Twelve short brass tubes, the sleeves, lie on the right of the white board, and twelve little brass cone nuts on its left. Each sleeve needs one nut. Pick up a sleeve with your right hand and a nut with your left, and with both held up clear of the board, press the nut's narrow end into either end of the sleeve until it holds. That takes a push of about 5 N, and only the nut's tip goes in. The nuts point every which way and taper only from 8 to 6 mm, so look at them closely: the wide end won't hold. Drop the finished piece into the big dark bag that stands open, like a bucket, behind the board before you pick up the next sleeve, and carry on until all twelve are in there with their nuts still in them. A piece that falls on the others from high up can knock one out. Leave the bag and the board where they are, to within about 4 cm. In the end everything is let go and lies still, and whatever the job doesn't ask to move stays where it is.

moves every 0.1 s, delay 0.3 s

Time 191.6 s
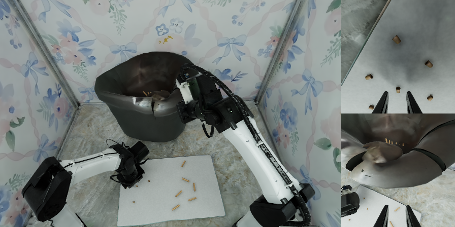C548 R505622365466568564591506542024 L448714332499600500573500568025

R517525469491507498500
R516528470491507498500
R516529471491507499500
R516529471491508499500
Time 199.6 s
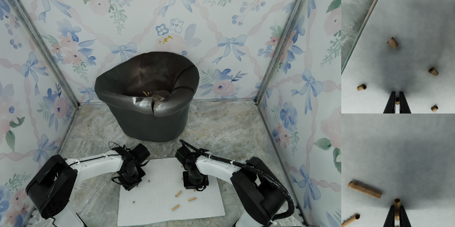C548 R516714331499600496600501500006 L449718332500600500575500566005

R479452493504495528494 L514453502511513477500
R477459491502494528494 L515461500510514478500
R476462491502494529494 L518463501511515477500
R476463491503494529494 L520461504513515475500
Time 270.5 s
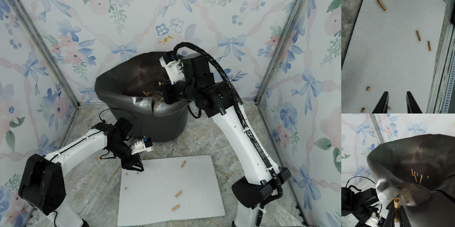C548 R487605376438547563577520561007 L459693341549585481530463412025

R481522544507505495494 L482520506507511517500
R481523542506504496494 L483520506507511516500
R480528539504503496494 L484522507508511517500
R480531536502503497494 L484523506508511517500
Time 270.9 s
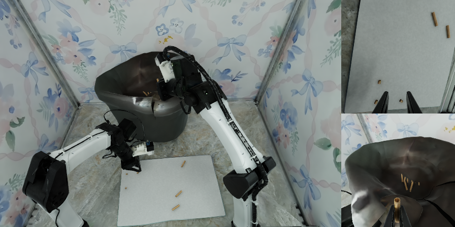C548 R484611388447548570582511556007 L455698343534593485527475407025

R481531533501502497494 L484523504507511516500
R484524524 L486520500504508513500
R486522519499501498494 L487520498503507512500
R487519516 L489519497502506511500
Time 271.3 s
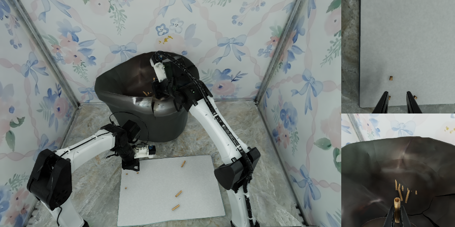C548 R479619399451547573585505553007 L452703347521598492521488403025

R487520515499500499494 L491519496501506511500
R488525513497500498494 L491517495500505510500
R488526512496500497494 L491515495500505509500
R489523510497500498494 L491513494500504508500
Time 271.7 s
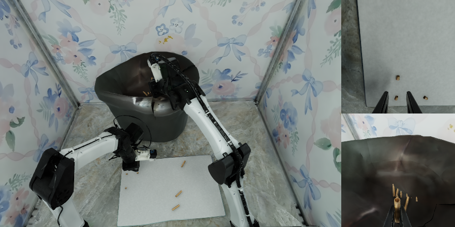C548 R476623405452547574585504552007 L449707348512599497516496401025

R490523508496500497494 L492512493499504507500
R491525506496500497494 L493512493499504507500
R490526507495500497494 L493512492498504507500
R491529506495499497494 L492513492498504507500
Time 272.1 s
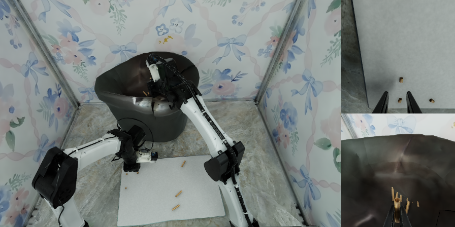C548 R475625408453547574585504552007 L449710349507600501513500401025

R491527505495499497494 L492511492497503506500
R492524503495499497494 L492509491497502505500
R493521502496499498494 L493507491497502505500
R493521502496499498494 L493507491496502505500
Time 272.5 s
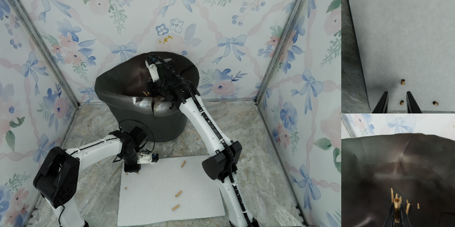C548 R474627409453548574586503552007 L449711350504600503511502401025

R493521502496499498494 L494506491496502504500
R494515501497499498494 L494506491496502504500
R494512501 L494505491496501504500
R494512500 L495504491497501503500
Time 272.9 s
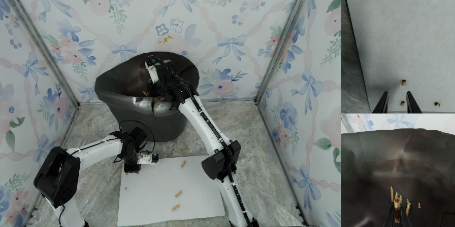C548 R474629410454549574586503552007 L448712350503600503511503401025

R497509500 L496502493497501502500
R499505499 L497501496
R501503500
R501503501
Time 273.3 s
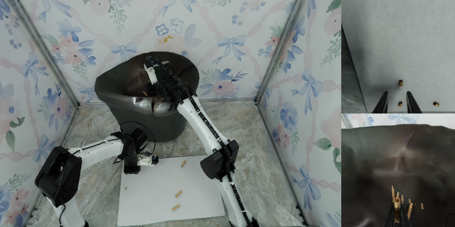C548 R472631410454551573585503552007 L447713348500600501510501400025

R500502501
hold
hold
R501498500
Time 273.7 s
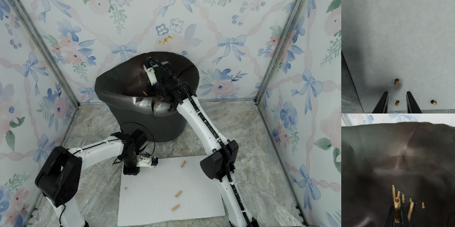C548 R472632410454551572585503552007 L447714347499600499509500400025

R501494499
R501494500 L501499501
R501494499
R501494499
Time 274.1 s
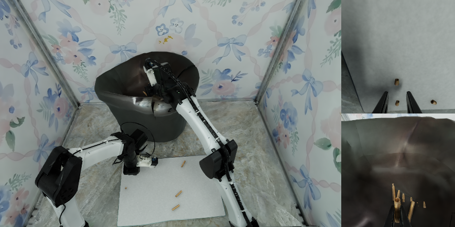C548 R472634410454553571585503552007 L447714347499600499509499400025

R498493498502500502494 L502499501
R495493497502499502494
R493492496503499502494
R491485494504498503494
R490485493504498503494
R491482492504498503494
R495483494504499503494
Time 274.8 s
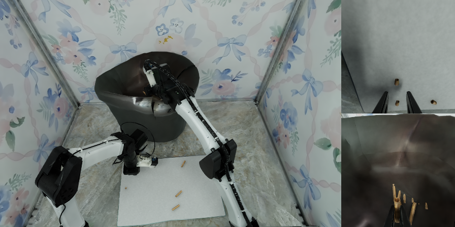C548 R470636410454553571585503553007 L447714347499600499509499400025

R498485495503499503494
R500485496503500503494
R501485495503500502494
R501483495503500503494
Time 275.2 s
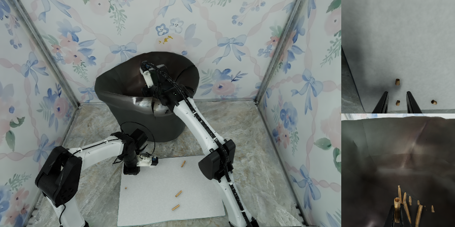C548 R468635409452552571584503554007 L447713347500600500509500400025

R502481494503500503494
R501482495503500503494
R500488496
R499497499
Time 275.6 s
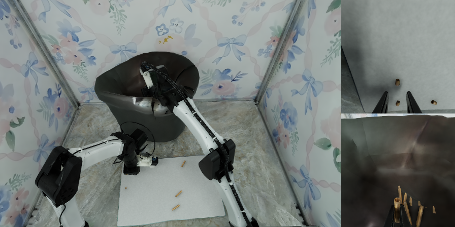C548 R468635409452551571584503554007 L447713347500600500509500400025

R498506500
R499509502
R499508502
R499506501
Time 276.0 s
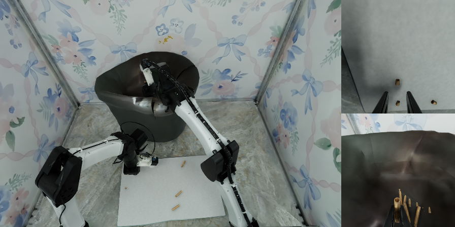C548 R468629408450547573584503555007 L447713347500600500509500400025

R499505501
R499505501
R499504501
R499505501
R499504501
R499504501499500499519
R500504501499500499519
R499504501499500499515
R499505501
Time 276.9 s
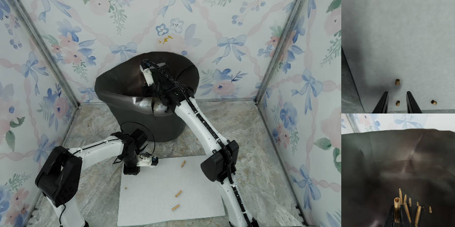C548 R468630408451548573584504554008 L447713347500600500509500400025

R500505501
R500504501
R504488495502500501500
R507473490505500503500
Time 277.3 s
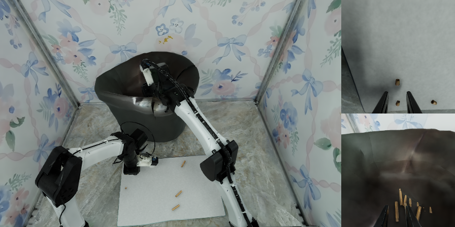C548 R468630408451548573584504554024 L447713347500600500509500400025

R511460485507500504500
R511456485508500505500
R516444478510500506500
R520442472509500506500
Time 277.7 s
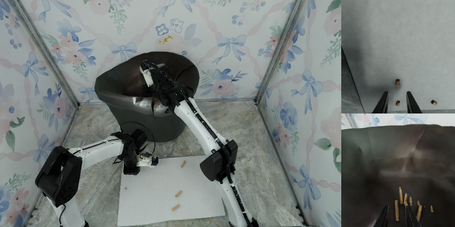C548 R468632408451550572584504554024 L447713347500600500509500400025

R522444467508500505500
R525447463506500504500
R527456460504500502500
R528466460501500500500
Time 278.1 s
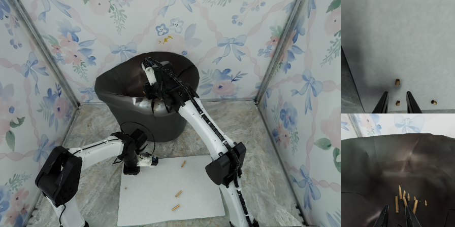C548 R472624403450546573584504555024 L447713347500600500509500400025

R529476459498500498500
R530482457496500497500
R530488457495500496500
R531496456493502496500
